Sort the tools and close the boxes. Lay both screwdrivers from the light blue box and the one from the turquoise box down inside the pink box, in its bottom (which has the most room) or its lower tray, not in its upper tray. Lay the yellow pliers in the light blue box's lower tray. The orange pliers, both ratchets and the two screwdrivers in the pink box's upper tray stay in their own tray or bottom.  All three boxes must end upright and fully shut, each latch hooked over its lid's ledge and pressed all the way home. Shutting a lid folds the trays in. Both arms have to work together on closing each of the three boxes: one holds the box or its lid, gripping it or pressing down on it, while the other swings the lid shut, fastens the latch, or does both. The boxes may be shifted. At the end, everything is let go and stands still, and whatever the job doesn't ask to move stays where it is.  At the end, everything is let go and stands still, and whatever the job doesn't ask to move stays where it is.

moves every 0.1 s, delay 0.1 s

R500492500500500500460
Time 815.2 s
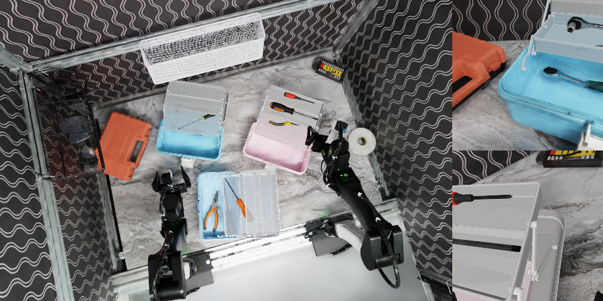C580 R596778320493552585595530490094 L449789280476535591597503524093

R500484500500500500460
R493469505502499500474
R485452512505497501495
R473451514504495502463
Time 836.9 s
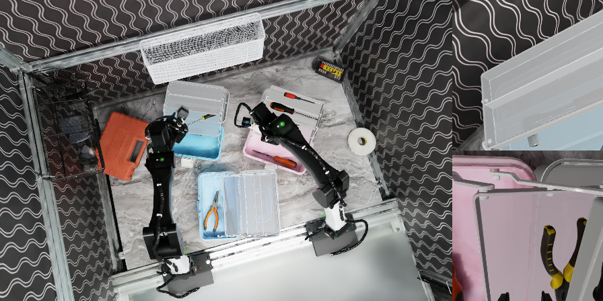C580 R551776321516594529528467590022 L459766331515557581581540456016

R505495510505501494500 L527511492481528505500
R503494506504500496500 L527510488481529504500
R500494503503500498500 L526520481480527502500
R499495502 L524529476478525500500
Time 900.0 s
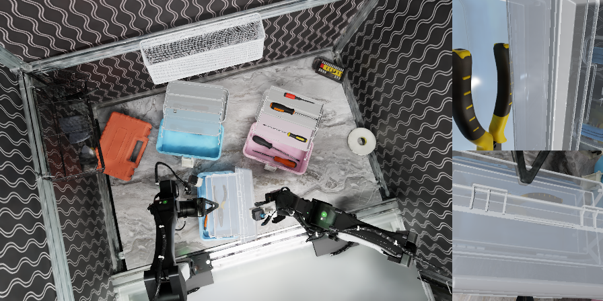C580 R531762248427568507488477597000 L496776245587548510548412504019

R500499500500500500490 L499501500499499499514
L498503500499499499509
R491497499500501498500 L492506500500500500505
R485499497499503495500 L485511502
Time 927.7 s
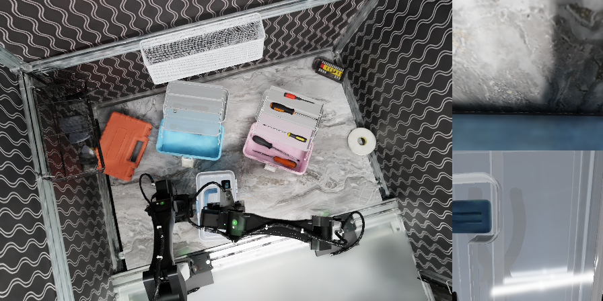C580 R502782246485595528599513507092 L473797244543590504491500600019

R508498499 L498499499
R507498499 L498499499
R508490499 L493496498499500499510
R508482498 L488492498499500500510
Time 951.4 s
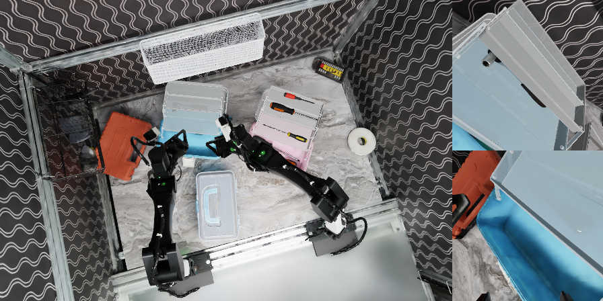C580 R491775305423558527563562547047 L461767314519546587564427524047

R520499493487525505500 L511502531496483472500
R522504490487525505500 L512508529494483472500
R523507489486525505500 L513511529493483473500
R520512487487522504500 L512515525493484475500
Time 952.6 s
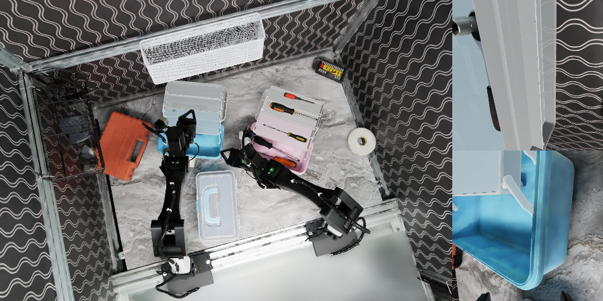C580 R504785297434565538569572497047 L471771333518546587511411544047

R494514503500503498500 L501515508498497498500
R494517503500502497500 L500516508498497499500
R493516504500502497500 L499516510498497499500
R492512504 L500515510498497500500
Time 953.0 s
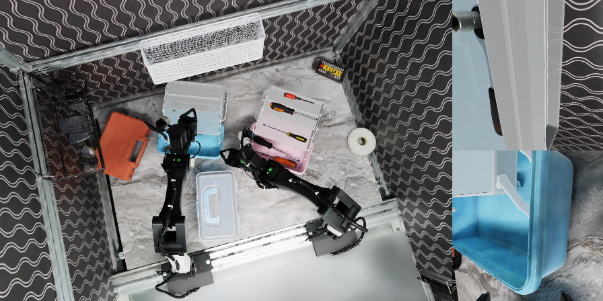C580 R503788297435566538569572495047 L472772334518546587510411545047

R492507504 L500513507
R493502504 L499512504
R493501504503502500500 L499512502
R494501504502502500500 L498512502
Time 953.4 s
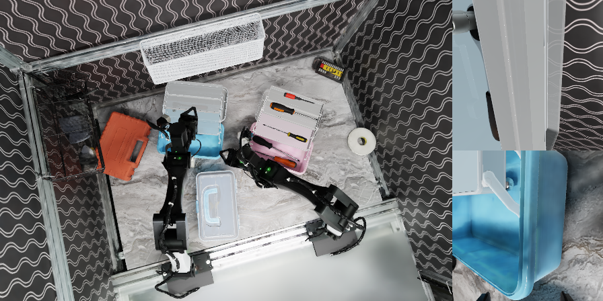C580 R503790297435567537570571495047 L472773336518546587510411545047

R495502503 L498512502
R497502502 L499511502
R499501502 L500507501
L500502501
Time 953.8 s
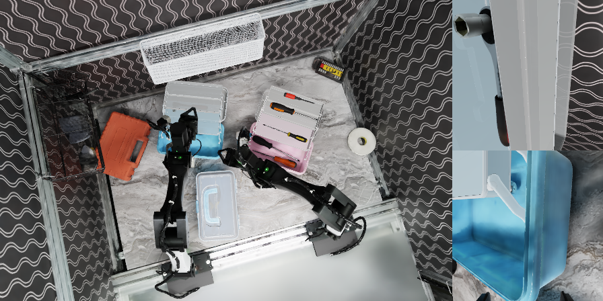C580 R501790298436566539570571495047 L472776336516548586509412547047

hold
hold
hold
R498504501 L500501505
R495507502 L501504508
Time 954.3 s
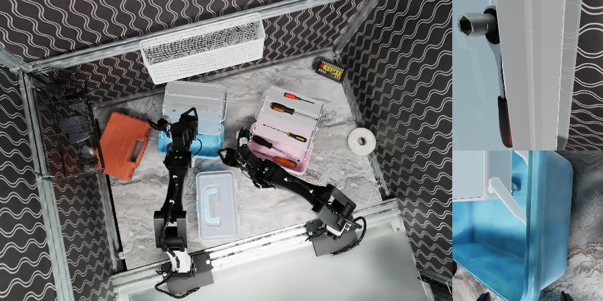C580 R501790298436566540570571495047 L472776336516548586509412547047

R493510504 L502508512
R492511504 L503511512
R492509504 L503511511
R492507504 L503509509
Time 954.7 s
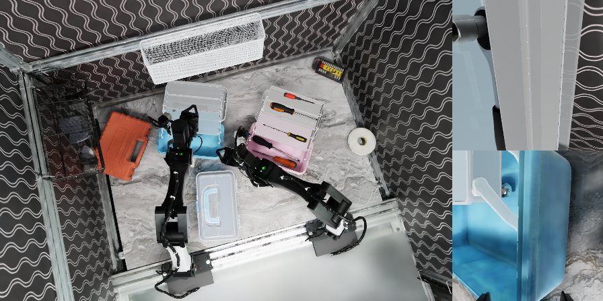C580 R499794299437567539571571494047 L472778340515547587509412546047

R494503503 L502505505
R497500501 L501503503
R499498500501500500495 L501501501500500500495
R499498500501500500495 L501501501500500500495
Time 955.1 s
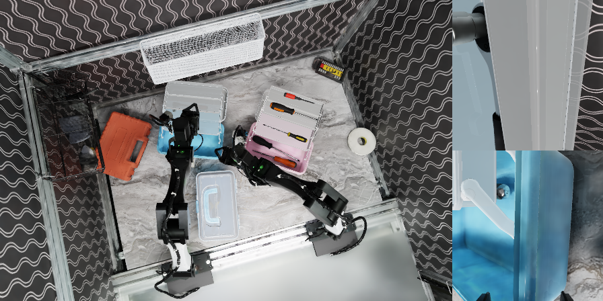C580 R498795300436566539571571495046 L472780342516547587509412547046

R499498500501499500493 L501502500500501500493
R499499499501499500493 L501502500500501500493
R500499500500499500493 L501502500500501500493
R500499500500499500493 L501502499500501500493
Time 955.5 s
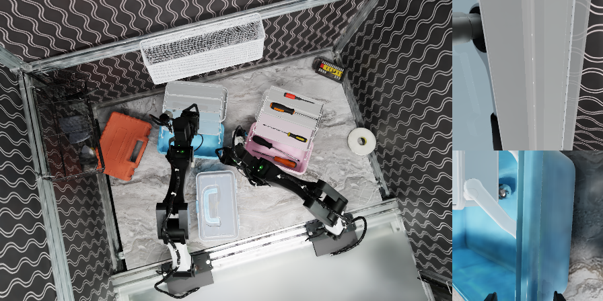C580 R498795300436566540570571495037 L472780342515547587509412546037

R500499500500499500493 L500501499500501500493
R500499499500499500493 L500501499500501500493
R500500499500499500493 L500502499500500500493
R500500499500500500493 L500500499500500500493
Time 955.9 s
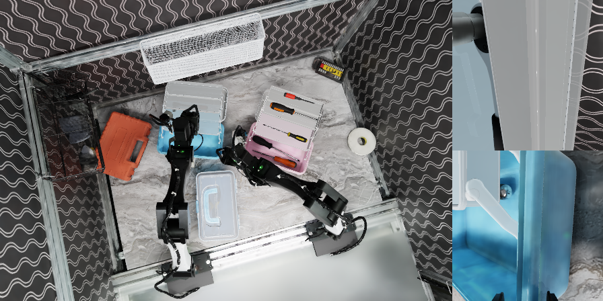C580 R498795300436566540570571495028 L472780342515547587509412546027

R500500499500500500493 L500499499500500500493
R500500499500500500493 L500498500501500500493
R500500499500500500493 L500497500501500500493
R500500500500500500493 L500497500501500500493
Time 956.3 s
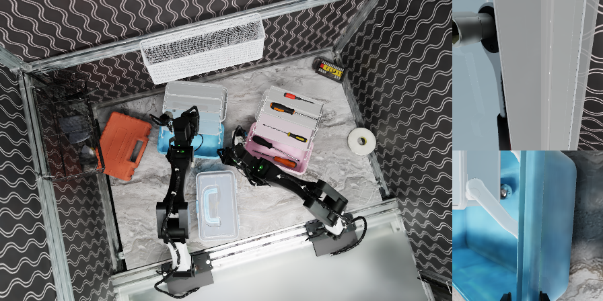C580 R498795300436566540570571495018 L472781342515548586509412547020

R501500500500500500493 L500497500501500500495
R501501499500500500494 L500497500501500500495
R501501499500500500495 L500497500501500500506
R501501499500500500495 L500497500
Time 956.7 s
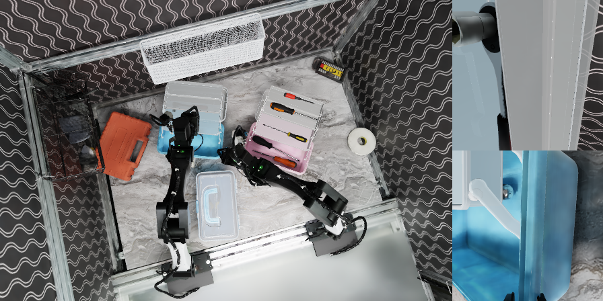C580 R497795300436566540570571495015 L472781342515548586508412547020

R501501499500500500506 L500493497
L499489493
L498484487
L498480481
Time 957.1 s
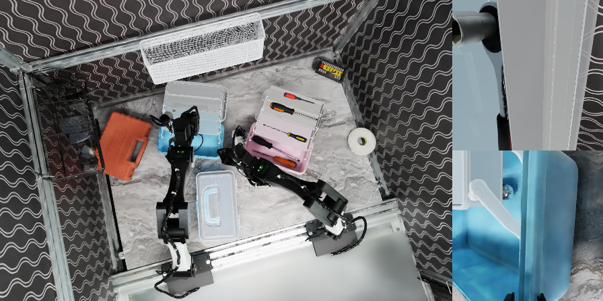C580 R497795300436566540570571495015 L472781342515547587507412547020

L499478473
L499479469
L499482464
L499486461
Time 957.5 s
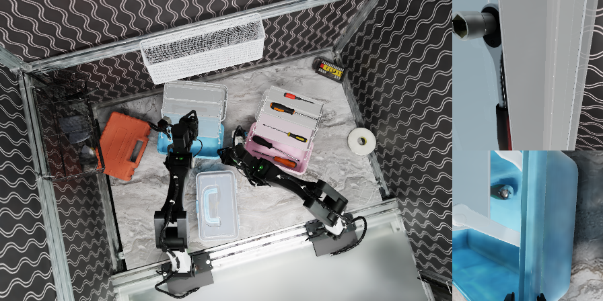C580 R497795300436565540570571495015 L471775333514546587507411546020

L498492458
L499496459499503501500
L500499469499503501500
L501502474498503501500
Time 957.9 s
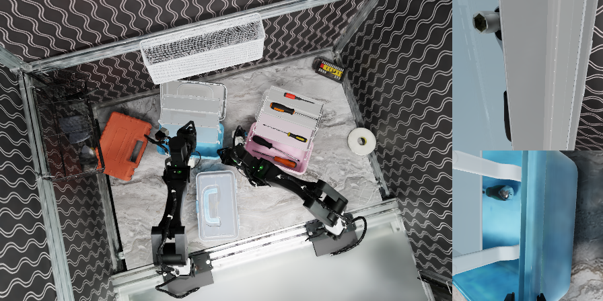C580 R497795300436565540570572496014 L470773323514546588506411545020

L501503477498504501500
L501504476498504501500
L502504478498504502500
R502501501 L503505481497504502500
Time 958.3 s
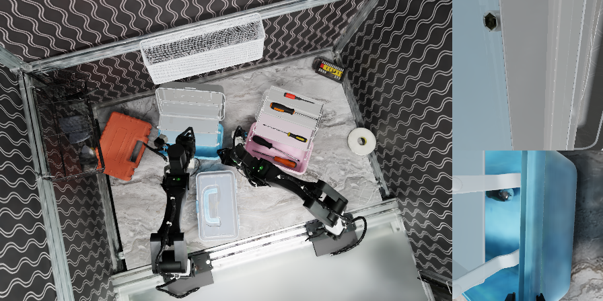C580 R497795300435565540570572496013 L469774318513545588506411545020

R502501501 L504505483497504502500
R502501501 L504505484497504502500
R502501501 L504506483497505502500
R502501501 L503507484497505502500
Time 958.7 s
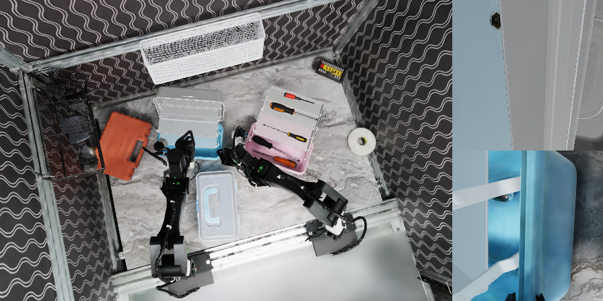C580 R497795300435565540570572496013 L469775315513545588505411545020

R502501501 L504506485497505502500
L504505488497505502500
L504504490497504502500
L504503492497504502500
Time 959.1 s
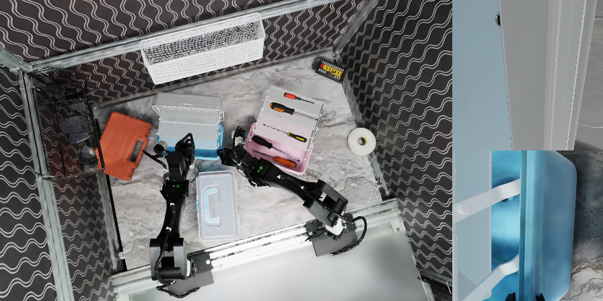C580 R497795300435565540570572496013 L469776312513545588505411545020

L504503492497504502500
L504503492497504502500
L504503492497504502500
L504502493498504502500
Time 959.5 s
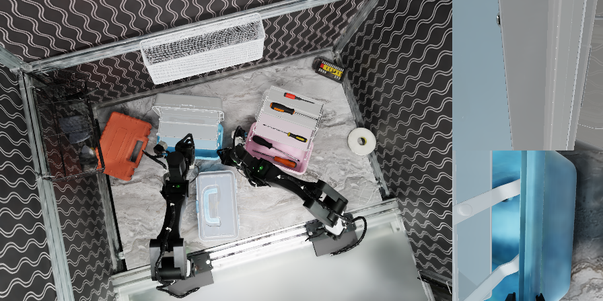C580 R497795300435565540570572496013 L469776312514546588506411545020

L504501495498504502500
L502500497499503501500
L502499499
L502498501
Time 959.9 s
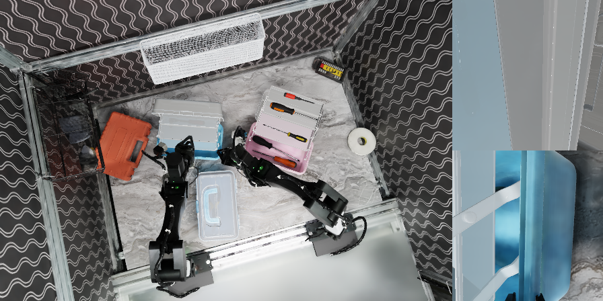C580 R497794300435565540570572496013 L469777310515548586507412548020

L502498501
L501497502
L501497502
L501497502
